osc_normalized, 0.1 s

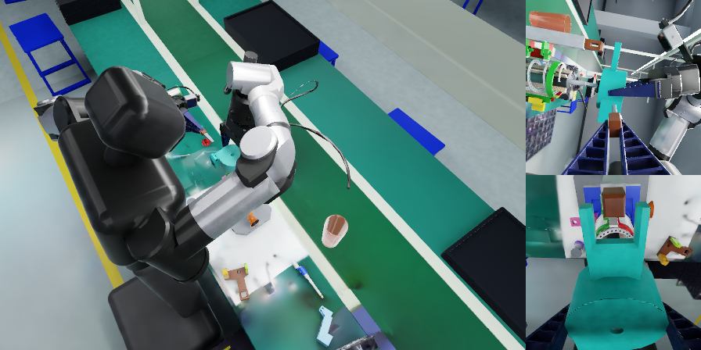R 285 20 366, -25 -3 -97, 7 -100 1, 82. L 253 172 370, 41 -91 -7, 19 1 98, 12. Camera 26 -536 1228, 29 45 -84, 83 -55 0

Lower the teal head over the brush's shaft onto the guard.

[0.004, -0.009, -0.047, 0.013, 0.007, 0.012, -0.28, 0.000, 0.000, 0.000, 0.000, 0.000, 0.000, 1.00]
